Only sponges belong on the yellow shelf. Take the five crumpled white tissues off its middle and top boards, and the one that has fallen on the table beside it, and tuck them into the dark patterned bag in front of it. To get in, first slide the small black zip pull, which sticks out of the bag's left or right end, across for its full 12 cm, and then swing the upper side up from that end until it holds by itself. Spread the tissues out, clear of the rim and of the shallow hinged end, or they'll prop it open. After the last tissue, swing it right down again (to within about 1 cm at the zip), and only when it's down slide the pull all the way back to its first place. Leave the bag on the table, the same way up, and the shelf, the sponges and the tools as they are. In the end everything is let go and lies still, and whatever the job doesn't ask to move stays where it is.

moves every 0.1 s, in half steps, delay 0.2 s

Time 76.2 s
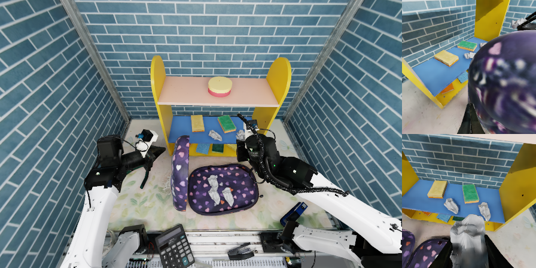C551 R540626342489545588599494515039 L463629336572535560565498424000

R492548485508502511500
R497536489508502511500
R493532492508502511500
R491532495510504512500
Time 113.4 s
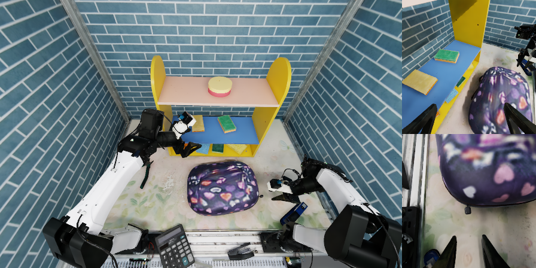C551 R579677306441580501503501600034 L494623345579546542548499412093

R486506501502498501500
R468512501500494504500
R461520502500494504500
R459524501500496504500
R469524504
R476522507
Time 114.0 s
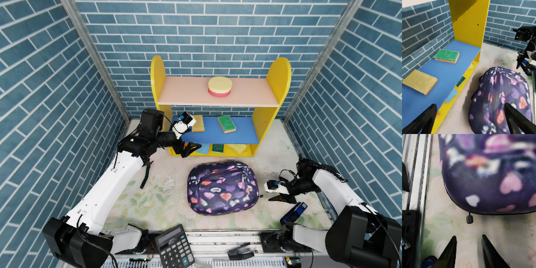C551 R574680305439579497498502600034 L494623345579546542548499412093

R484516509
R491510509
R494506508502502501495
R495504504502502501495
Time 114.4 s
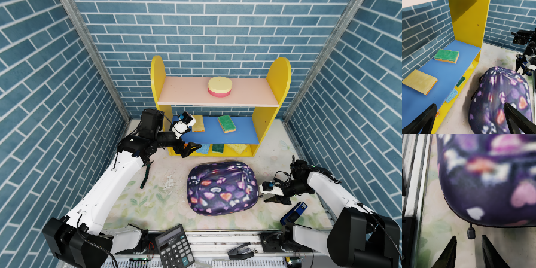C551 R571682305439579498499502600034 L494623345579546542548499412093

R496504503500500500493
R496504500500500500493
R496502500500500500493
R497502501500500500493
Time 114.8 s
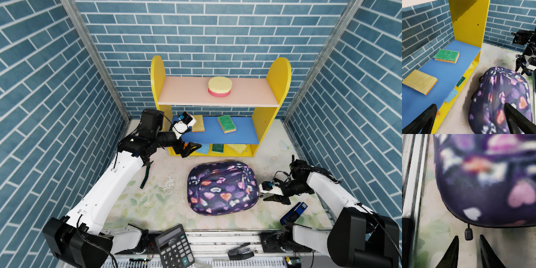C551 R571682306439579499500501600025 L494623345579546542548499412093

R497502501500500500493
R499500502500500500493
R500500500500500500493
R500500500500500500494
